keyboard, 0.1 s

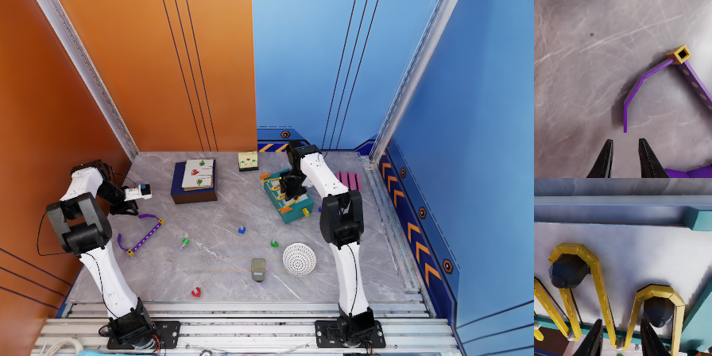R 74 785 587, -26 96 6, 43 17 -89, 33. L -513 821 540, 24 97 9, 34 0 -94, 23. Camera 879, 0 76 65, 100 0 0

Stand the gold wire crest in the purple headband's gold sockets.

-
